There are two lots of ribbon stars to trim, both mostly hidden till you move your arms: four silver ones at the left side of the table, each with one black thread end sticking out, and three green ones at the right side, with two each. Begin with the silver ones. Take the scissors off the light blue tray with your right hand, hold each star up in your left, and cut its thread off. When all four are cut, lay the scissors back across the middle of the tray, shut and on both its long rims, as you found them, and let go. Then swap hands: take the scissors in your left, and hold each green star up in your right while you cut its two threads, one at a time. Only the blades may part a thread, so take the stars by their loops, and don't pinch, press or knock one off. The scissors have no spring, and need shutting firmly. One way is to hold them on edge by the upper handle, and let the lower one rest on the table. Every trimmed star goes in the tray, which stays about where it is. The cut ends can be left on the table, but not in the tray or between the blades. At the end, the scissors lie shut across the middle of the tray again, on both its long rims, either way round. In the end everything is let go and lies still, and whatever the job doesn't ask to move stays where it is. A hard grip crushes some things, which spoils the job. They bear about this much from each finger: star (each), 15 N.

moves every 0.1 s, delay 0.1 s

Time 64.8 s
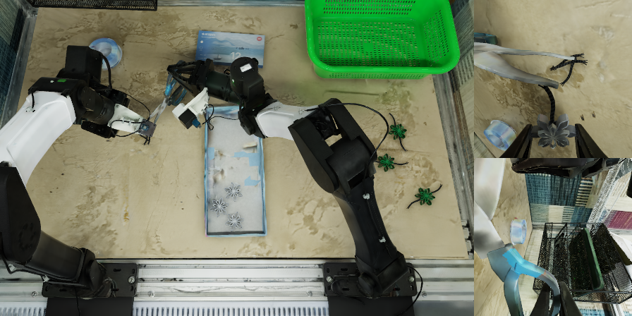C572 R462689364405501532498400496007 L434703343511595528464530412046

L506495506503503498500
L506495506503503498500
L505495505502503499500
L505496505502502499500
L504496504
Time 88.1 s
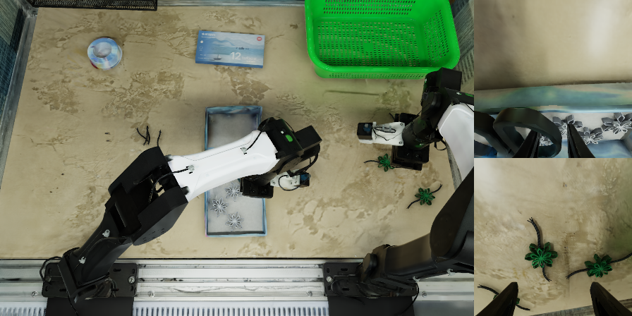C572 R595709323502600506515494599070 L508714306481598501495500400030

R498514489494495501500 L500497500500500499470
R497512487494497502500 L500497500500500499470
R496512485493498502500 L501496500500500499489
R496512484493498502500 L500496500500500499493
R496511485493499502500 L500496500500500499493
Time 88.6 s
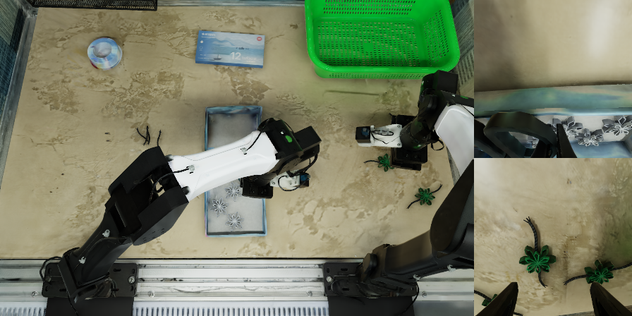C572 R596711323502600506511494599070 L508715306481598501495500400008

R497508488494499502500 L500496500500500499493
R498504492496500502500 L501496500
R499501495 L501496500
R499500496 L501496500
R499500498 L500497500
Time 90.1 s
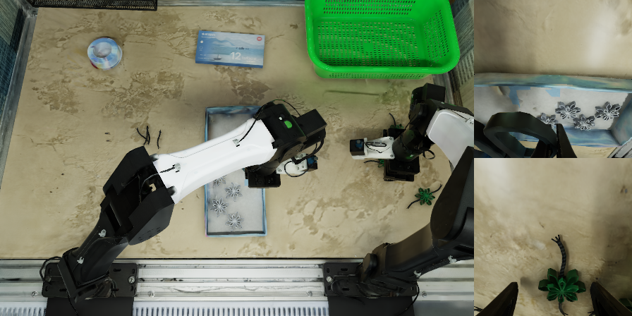C572 R594719318499600498510502599070 L510700313492600502528504404008

R502502507504501499500 L520469532505433478493
R501501505503501499500 L526468534507432476493
R501499505503500499490 L532465541505433470493
R501499504503500499490 L537461547504434465493
R502499504503501499489 L542459554504435459493
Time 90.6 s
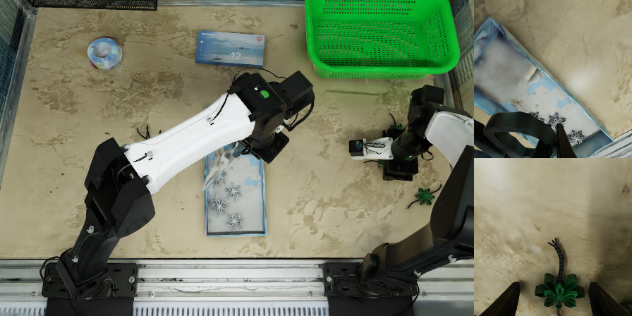C572 R594720318499600499510501599060 L515691324515598510588492453008

R502498505503501499494 L543457559504436457493
R502498504502501499491 L543458561504443454493
R501498503502500499494 L541461561504449453493
R501498502501500499491 L537467561506471448493
R501498501501500499493 L535467562510491444493
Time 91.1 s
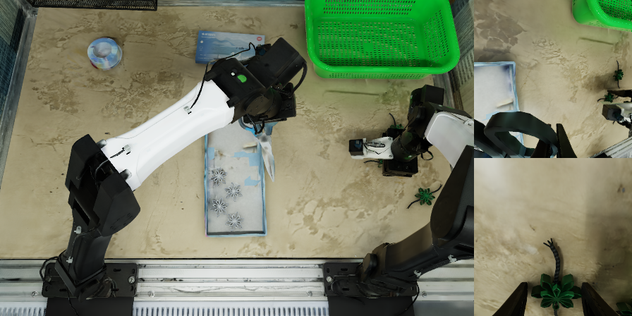C572 R594720319500600501510499599049 L525683340542585531588454507008

R501498501 L533464564516506440493
R501498501 L536454566522513437493
R501481501 L540446560526518435493
R501465500 L540448555528522434493
R496454504502498500500 L535477532523520448493
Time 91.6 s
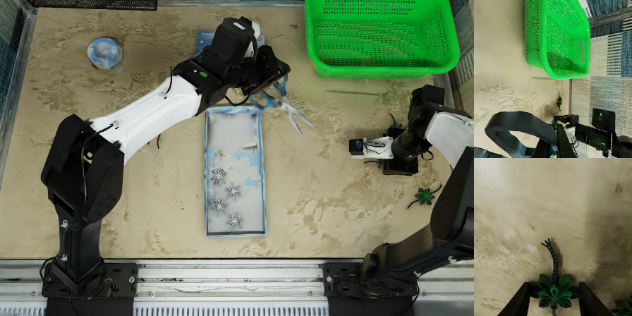C572 R594715320500600502510498599046 L532677366586534538539408494008

R490453508503495500500 L524502513517517462493
R475466514506486500500 L515514495514513475493
R461478518510477501500 L508516484512509483493
R452485525514471502500 L504513486511506487493
R450486532517469503500 L502516491510504490493
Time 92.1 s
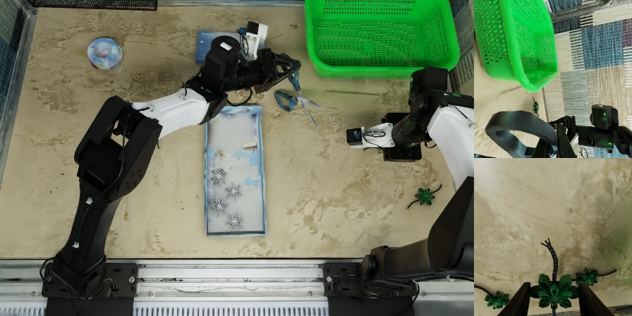C572 R585704326500599513493487599046 L535686366594512531517403485008

R449489536519468505500 L502515494507503493493
R449491539520467507500 L502513496505502495493
R459493537515475506500 L503509497504502496493
R468495535511484504500 L503506498504502496493
R475498534506491503500 L503509499504502496493
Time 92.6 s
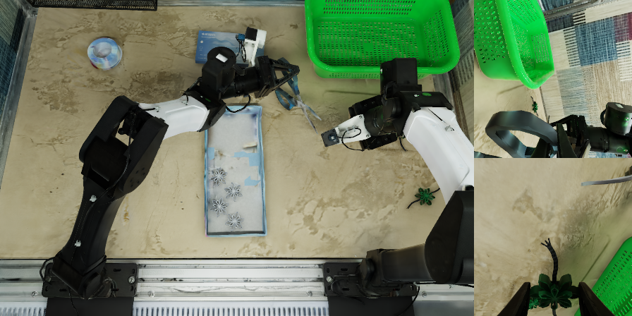C572 R569701336488595529463469588046 L535687365595508530514403481008

R479500536504495502500 L503512498503502497493
R485499528503497502500 L503511499502502497493
R489499519503498502500 L502506499502501498493
R493499511 L502502499503501497493
R494499510 L502502499503501497493
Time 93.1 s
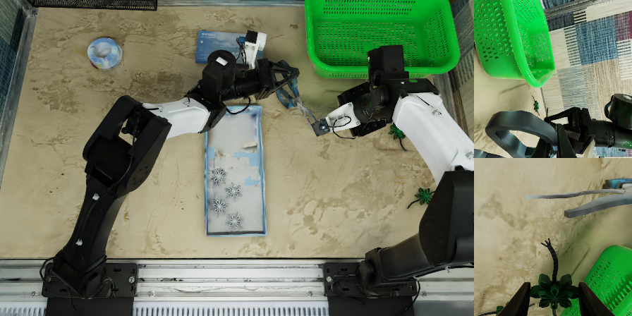C572 R566701343486594530460467586046 L535690365595507530513403481008

R494499509 L502502499503501497493
R494499509 L502502499503501498493
R494499508 L502502499503501498493
R495499506 L502501499
R497500503
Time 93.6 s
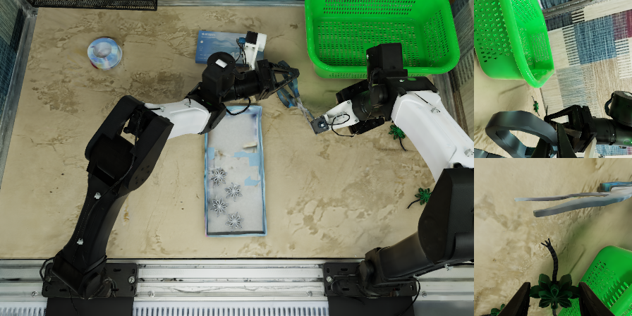C572 R564701345485594531460465585046 L535691365596505529511403479008

hold
L501498500
L501498500
L501498500
L501498500
L501498500
L501498500
L501498500
L501498500
L501498500
L501498500
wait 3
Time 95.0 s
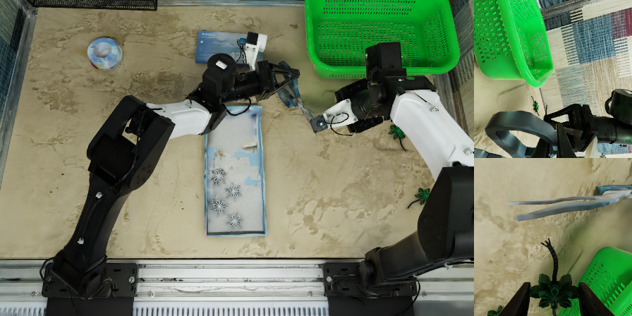C572 R564701345485594532460465585046 L536690365596504529511403478008

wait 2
R489500495
R477499489 L500501500
R473500486
R479500485
R493499489500503498500 L500506500491500499493
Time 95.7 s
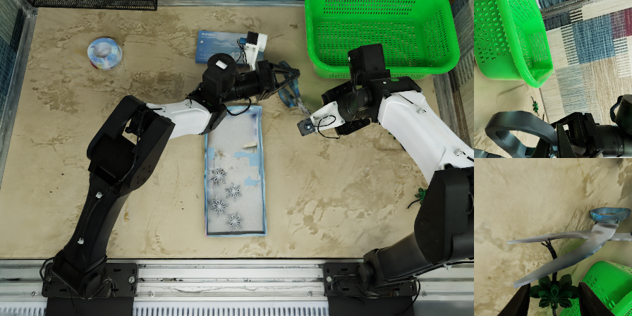C572 R554702342483594529458466584046 L536690365596504529511403478008

R502496495502503498500 L500512500483500497493
R506495497502503498500 L500518500476499496493
R506496497502502498500 L500524500472499496493
R506496497502502498500 L499529499470499496493
R505496497 L499531499470499497493
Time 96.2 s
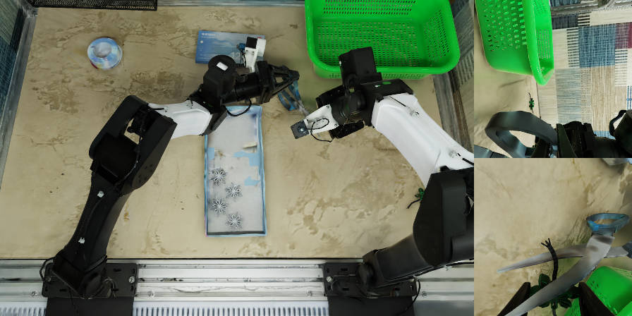C572 R554702342484594530459466585046 L536696364596507529506400503008

R504496497 L498539497473499501493
R503498498 L497545495477499505493
R501498500 L494559491477499509493
R500498501 L492574488475500513493
L489587483472500517493
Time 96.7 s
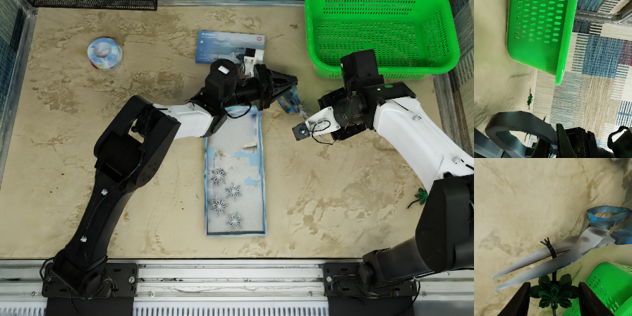C572 R555702341486594531459466585046 L536699364596508528504401516008

L487602478468500520493
L486600478469500520493
L486599478470500520493
R505499504 L486599478470500520493
R510499507 L485599478470500519493
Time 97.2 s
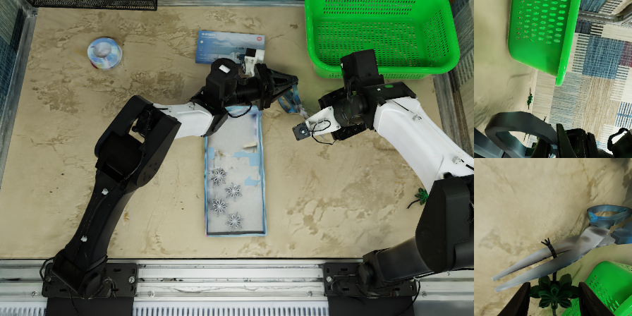C572 R556702341486594531460466585046 L536699364596509528504402517008

R518498511 L485598478470500519493
R524498515 L485598477471500519493
R518499513497518508500 L489573484478500514493
R509503508492537514500 L493549490485499509493
R502508502488555521500 L494532493490499506493
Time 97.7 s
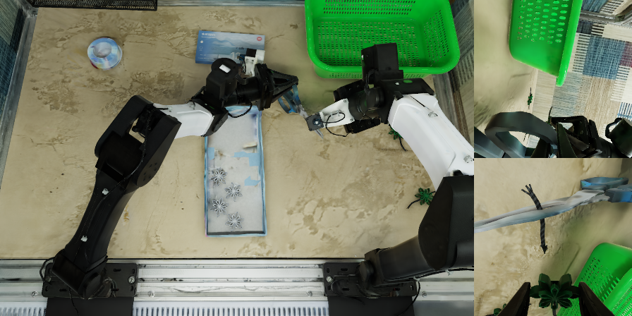C572 R563699345487593535482463591046 L537699364596509528504402518008

R499510501485567525500 L496516496495499503493
R500509501484574527500 L496508497497499501493
R501509501484578529500 L497499498500499500493
R501509501484580529500 L497493498508500501493
R500509501484581529500 L497489498515500503493
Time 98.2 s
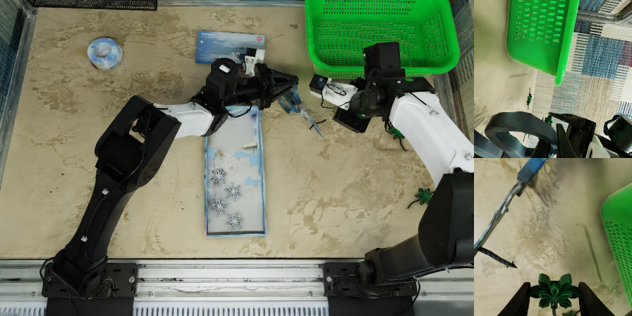C572 R562699345487593534560480577046 L537699364596508528504401516008

R501509501484581529500 L497483498521500504493
R500509501484581529500 L497478498525500505493
R500509501484582529500 L497476498526500504493
R500509501483582529500 L497474498527500504493
R499509500483582529500 L497474498520500502493
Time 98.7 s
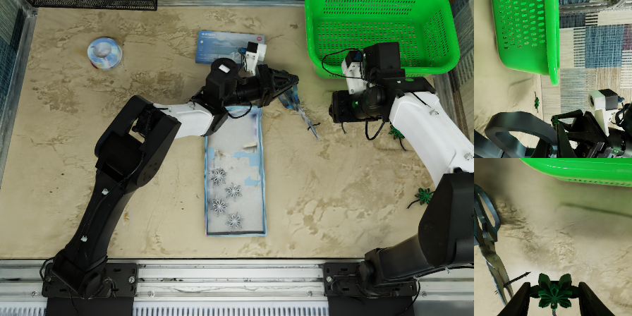C572 R561699346488594532597519482046 L536698365596507528511401489008

R499509500483582529500 L497475498514499501493
R499508501485573525500 L497474498509499500493
R500508501487564522500 L497473498507499499493
R501508501490543514500 L497475498505499499493
R502508501493526508500 L497477498504499499493
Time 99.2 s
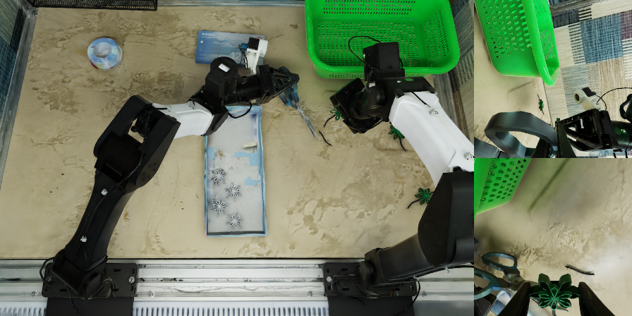C572 R561699346486594531551533421046 L536696365596506528512402481008

R502509501495513503500 L497480498503499499493
R502509501496507501500 L497481498
R503508502497504500500 L497481498
R502508502497502499500 L497481498
R502507502 L497482499
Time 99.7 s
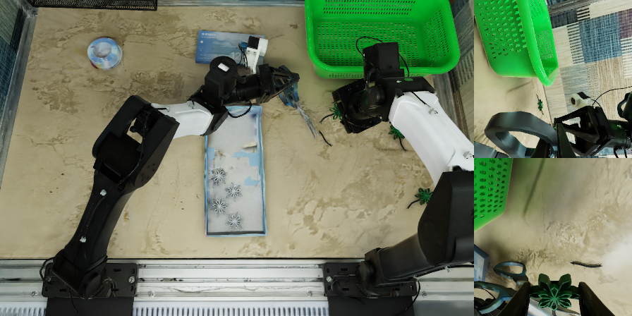C572 R561701346485595529541532415046 L536693365596505528511403480008

R502504502 L498488500
R502501501 L499497500
R502499501 L499505500
R502500500 L499507500
R502500500 L500506500
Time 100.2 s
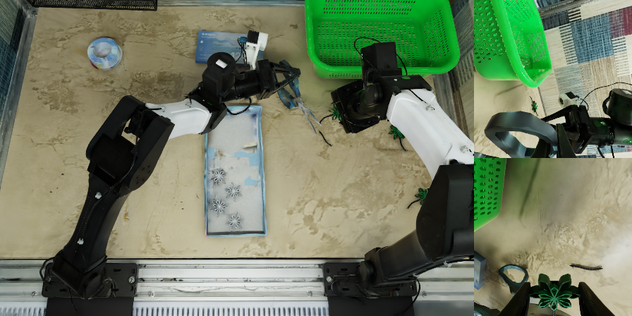C572 R561701347486595529540532414046 L536689364596504528510403478008

L500505501
L500504501
L500504501
L500504500
L500504501
L500503501
L500503500
L500503500
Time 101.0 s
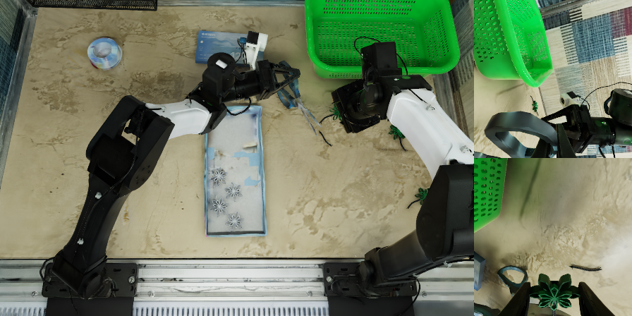C572 R560701346487595528541531414045 L536690364596504529511403478008

L500503500
L500503500
L500503500
L500502500
L500502500
R491499494 L500503500
R481498489 L500503500501500500493
R476498486 L500503500
R476498484 L500503500
R487497488 L500508500493500499493
R495495493502503501500 L500514500485500497493
R500496497502503501500 L500520500477500496493
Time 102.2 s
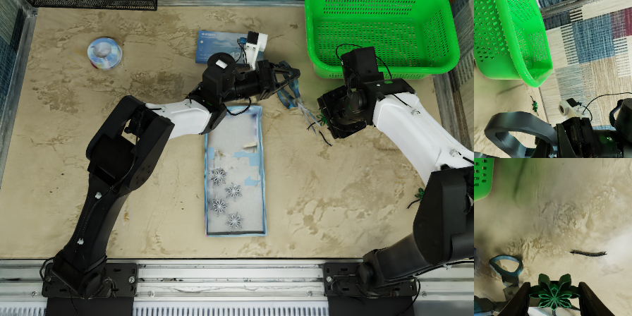C572 R554702343487596526543529414045 L536691364596505528510402484008

R500497498502502501500 L500524500473500495493
R500496498502502501500 L500527499472499496493
R500496498502502501500 L500528499472499496493
R500496498503502501500 L498535497475499500493
R499496498503501501500 L497543495478499504493
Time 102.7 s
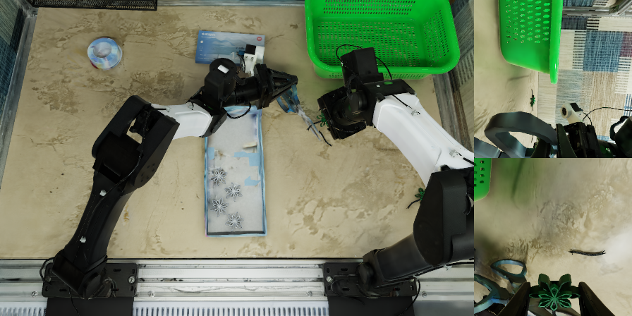C572 R554703342487596526542529414045 L536699364595509529506401511008

R499495499503501501500 L495556491478500509493
R498494501 L493571488475500512493
R498496501 L491586483472500516493
R498497501 L488601479468501519493
R498497501 L488599479469501519493
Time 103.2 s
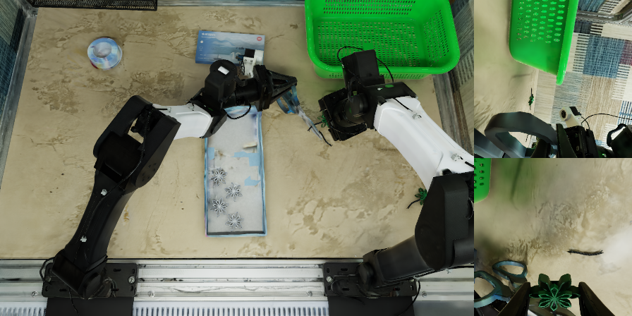C572 R554702342487595527541530414045 L536699364595509529505401515008

R498497501 L488598479469501519493
R504498503 L488598479470501519493
R509498506 L488598479470501519493
R518498511 L488598479470501519493
R525498515 L488598478470501519493
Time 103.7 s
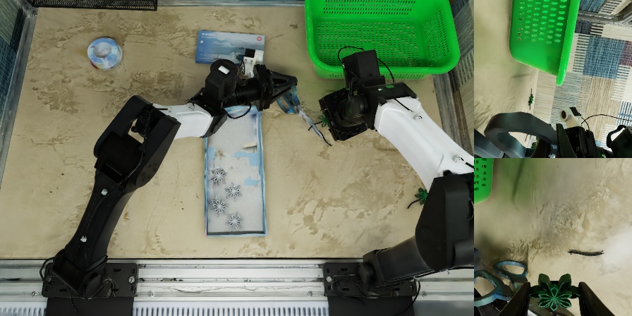C572 R556702342487595528541531414045 L536699364595509528505401516008

R520498513 L487598478470501519493
R510501508 L487598478470501519493
R502506502497497500500 L487598478470501519493
R500507501497497500500 L487598478471501519493
R500507501497498500500 L487598478471501519493
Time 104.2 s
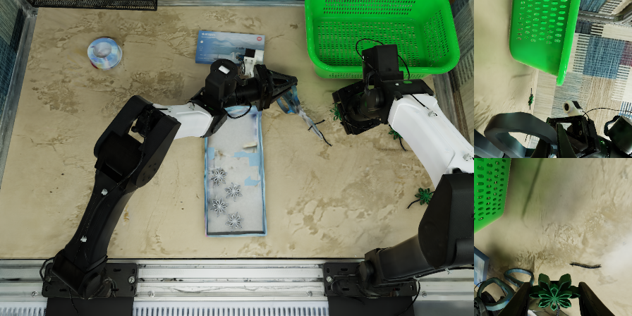C572 R561700346487594531540534415045 L536699364595509528505401516008

R500507501497498500500 L487597478471501519493
R501507501497499500500 L487597478471501519493
R501506499497499500500 L487598478471501519493
R501503499 L487598478471501519493
R501501499 L487598478470501519493
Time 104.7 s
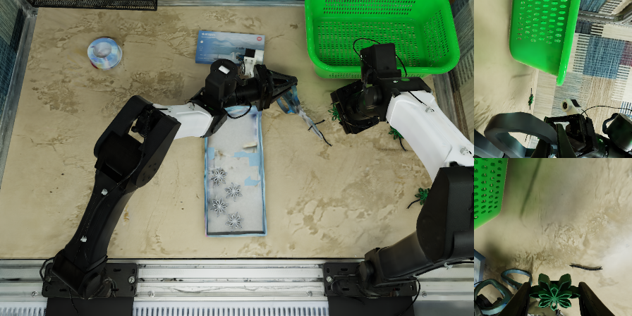C572 R560701346486595529542532415045 L536699364595509528505401516008

L487598478470501519493
L487598478471501519493
L487598478471501519493
R508499479495480496500 L491574485478501514493
R515498459490459493500 L495549491486501510493
R521496442488442488500 L497532494491500506493
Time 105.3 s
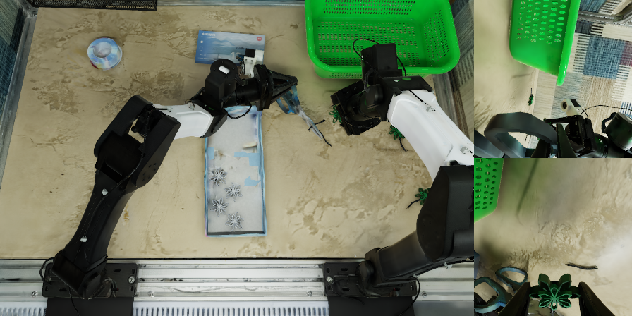C572 R563702342485596522553527420045 L536699364595509528505401516008

R521492433488432486500 L498516497496500503493
R512489432491426483500 L499508498498500501493
R507489432493424481500 L499499498501501500493
R494495434495425483500 L499493498508501501493
R485498438497427485500 L499488499516501503493
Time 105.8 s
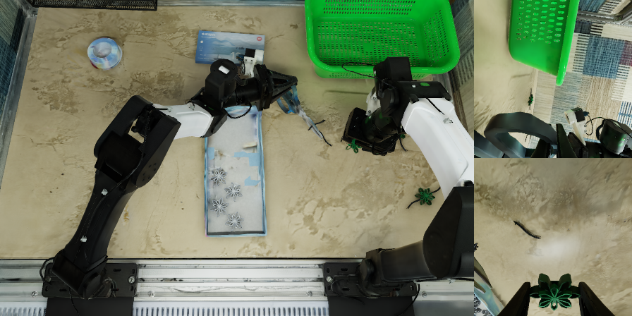C572 R566700320494600503599506486045 L536699364595508529504401514008

R466501447498431490500 L499483499522501504493
R452501456500434494500 L499478499525501505493
R440503463500437496500 L499476499526501505493
R435504467500440498500 L499475499527501505493
R434505469500442498500 L499475499520501503493
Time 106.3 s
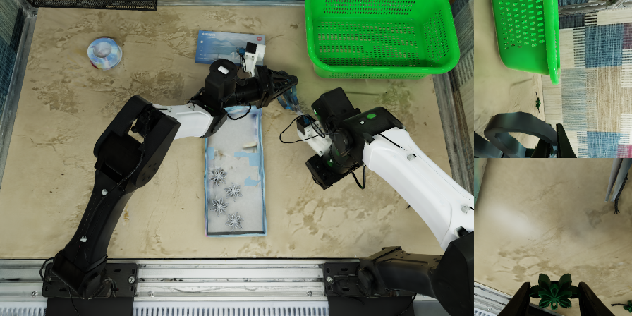C572 R542700301500600501566500575045 L536698364595508529512402487008

R432505473500443498500 L500475499514501501493
R429503477502443500500 L500475499509501499493
R427502479502443501500 L500475500506500498493
R442508483502461501500 L500473500505500498493
R457514487502478500500 L499472500505500498493
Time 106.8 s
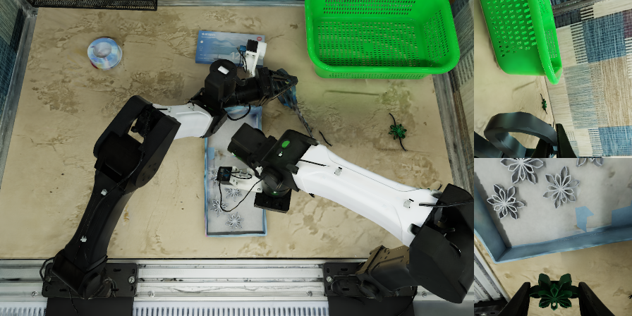C572 R513703292499600500504500600045 L536697365595507529513403480008

R480512493501492500500 L500473500504501498493
R492506498 L500478500503501498493
R496500501 L500483500
R498499501 L500485500
L500485500
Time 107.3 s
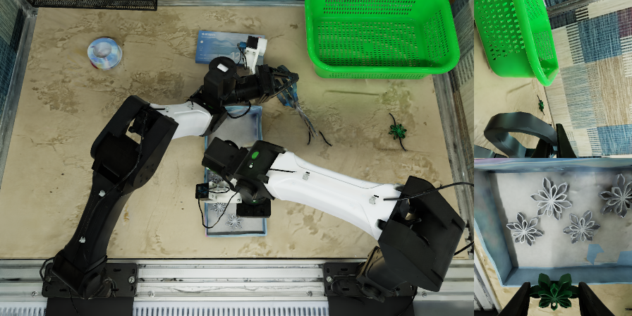C572 R510705291500600501499499600045 L536695365596506529513403478008

L500485500
L500485500
L500487500
L500491500
L500497500
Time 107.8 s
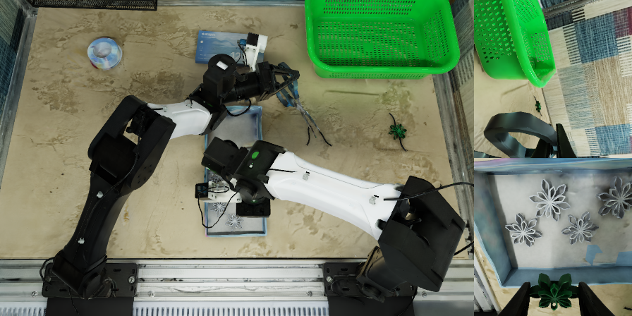C572 R510705291499600501499499600045 L536691365596505529512403477008

hold
hold
hold
hold
hold
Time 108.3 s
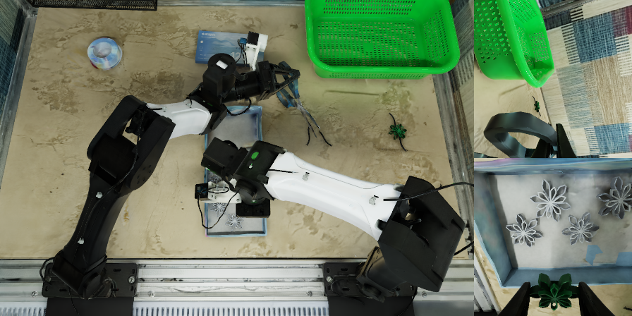C572 R510705291499600501499499600045 L536691365596505528512403477008

R500512499
R499525499
R501534499
R502539499
R501532500
R500524500
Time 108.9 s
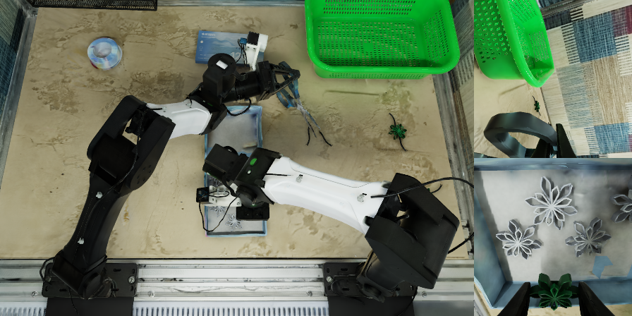C572 R510714291499600501499499600045 L536691364596505528512403477008

R500516501
R502514500
R504513498
R506512497498500497500
R507511497498500496500
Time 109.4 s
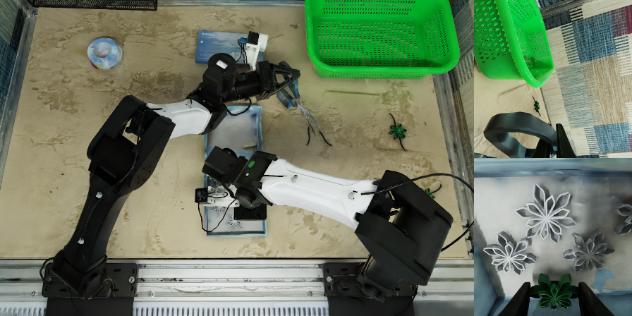C572 R508716292497600503499497600045 L536691365596504528511403477008

R507510497498500496500
R507510497498500496500
R506508497498500497500
R504505498
R502502499
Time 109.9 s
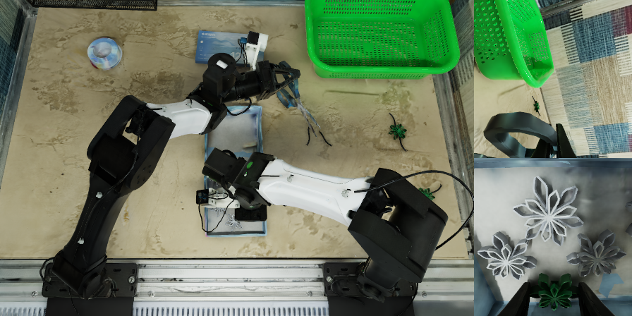C572 R510718291499600501499499600045 L536691365596504528511403477008

hold
hold
hold
R500500501500500500510
R500500501500500500510
R500476501500500500506
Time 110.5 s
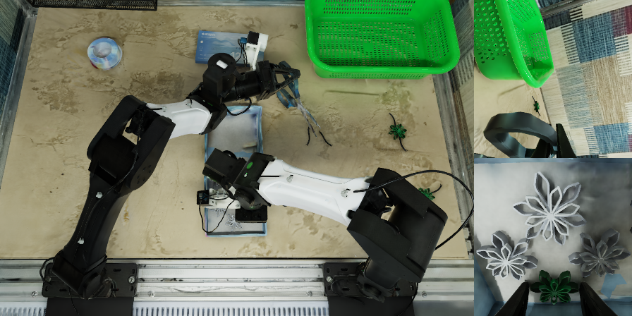C572 R510718291500600501499499600054 L536691365596504528511403477008

R501452501
R515445510501507502500
R530446519502514505500
R556465527501524506500
R570483530500529506500
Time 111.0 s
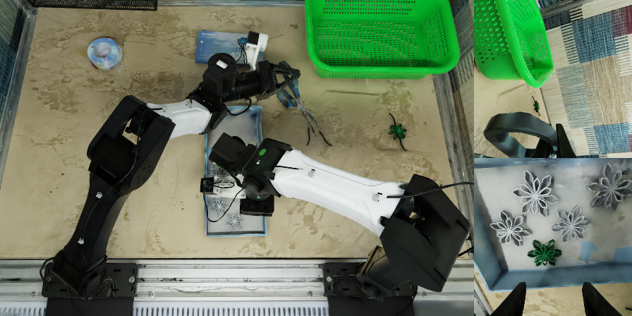C572 R517704298496600504511496599054 L536691365596504528511403477008

R575495529499531507517
R569497531501531509517
R563495536504530511509
R561494539507529511500
R560494541508528511500
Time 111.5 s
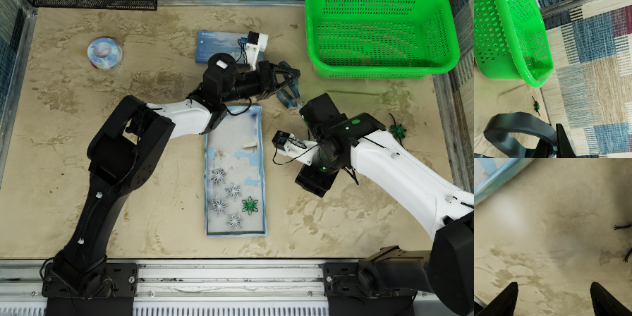C572 R554705312493600506561499579070 L536691365596504528511403477008

R560494541510527510500
R561494543511527510500
R561496544511527509500
R562497547511528508500
R563494553513528506500
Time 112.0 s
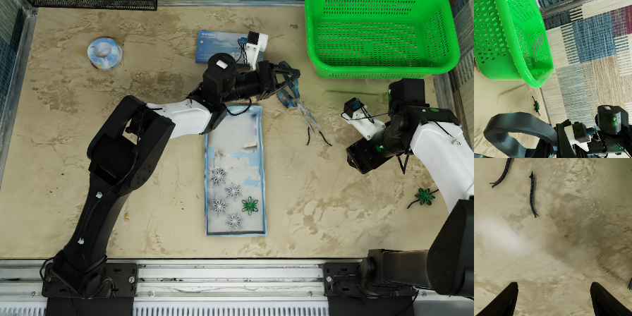C572 R583708325492598517589500546070 L536691365596504528511403477008

R564492555515529505500
R565492556516531504500
R544503542513522503500
R523513531510513502500
R505509520508505502500
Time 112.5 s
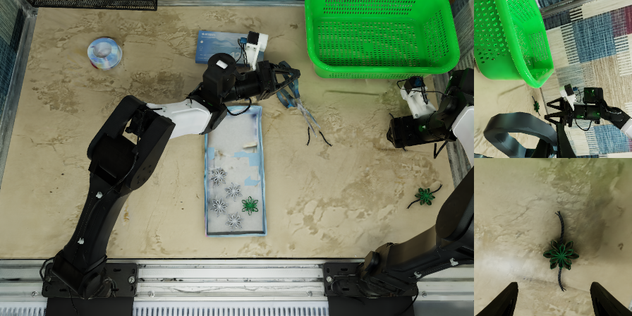C572 R604712337497596528599498516070 L536691365596504528511403477008

R499503515506502502500
R498496511505501502500
R497494510505501502500
R497495509504501502500
R497495509504501502500
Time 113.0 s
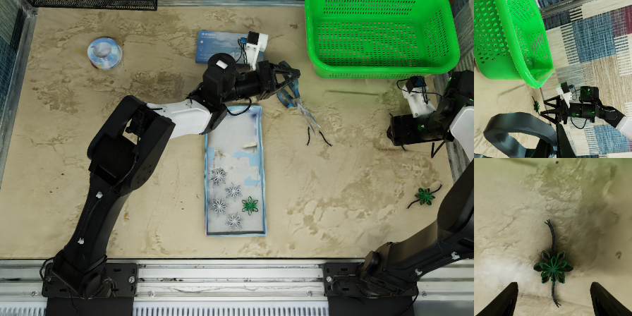C572 R604713339497595530599498515070 L536691365596504528511403477008

R497495507503500502500
R498496506
R499497504
R500497504
R500497503
